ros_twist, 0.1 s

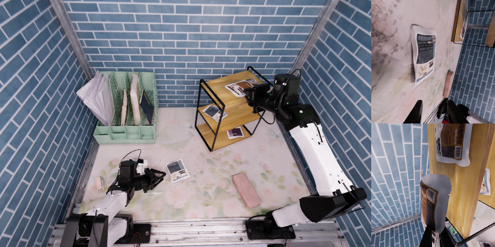R 414 -189 422, 86 32 -40, -37 -15 -92, 8. L 222 162 75, 42 -78 -47, 24 -40 88, 29. Camera -141 80 898, 64 -4 -77, -3 -100 2

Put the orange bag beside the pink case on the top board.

right_twist: {linear: {x: 0.153, y: 0.049, z: -0.094}, angular: {x: -0.17, y: 0.30, z: 0.13}}
right_gripper: {position: 0.000}
left_twist: {linear: {x: 0.000, y: 0.000, z: 0.000}, angular: {x: -0.01, y: 0.02, z: 0.01}}
left_gripper: {position: 0.030}
